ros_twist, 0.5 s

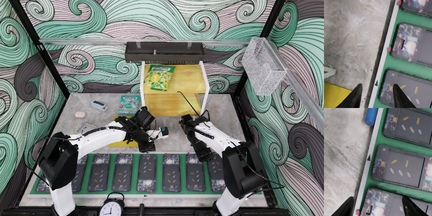R 267 -270 95, 7 -41 -91, -97 -24 4, 76. L 298 -19 108, 15 -39 -91, -97 -24 -6, 46. Camera -130 -60 887, 65 -1 -76, 0 -100 1

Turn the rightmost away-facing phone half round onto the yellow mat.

right_twist: {linear: {x: 0.000, y: 0.065, z: -0.057}, angular: {x: -0.01, y: 0.00, z: 0.00}}
right_gripper: {position: 0.077}
left_twist: {linear: {x: 0.111, y: 0.250, z: 0.002}, angular: {x: 0.24, y: 0.10, z: 0.18}}
left_gripper: {position: 0.036}
